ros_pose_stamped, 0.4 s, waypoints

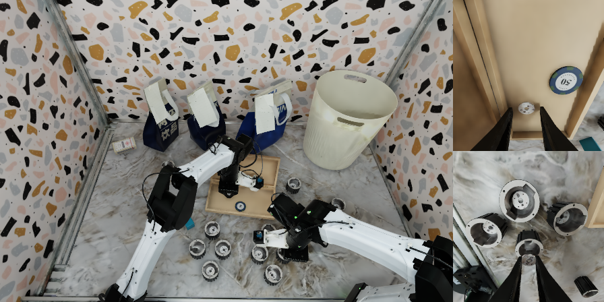R 165 -143 64, 5 4 -100, 99 -12 4, 23. L 391 28 21, 0 -2 -100, -99 12 0, 42. Camera -109 53 868, 63 -1 -78, 0 -100 2
right_pose: {position: {x: 0.1646, y: -0.1434, z: 0.0642}, orientation: {x: 0.747, y: 0.664, z: 0.031, w: 0.002}}
right_gripper: {position: 0.0231}
left_pose: {position: {x: 0.3909, y: 0.0285, z: 0.0210}, orientation: {x: 0.663, y: -0.748, z: 0.009, w: 0.008}}
left_gripper: {position: 0.0416}

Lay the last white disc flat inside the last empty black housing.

right_pose: {position: {x: 0.1676, y: -0.1398, z: 0.0524}, orientation: {x: 0.747, y: 0.664, z: 0.016, w: 0.001}}
right_gripper: {position: 0.0125}
left_pose: {position: {x: 0.3915, y: 0.0321, z: 0.0067}, orientation: {x: 0.664, y: -0.748, z: -0.003, w: 0.007}}
left_gripper: {position: 0.0424}
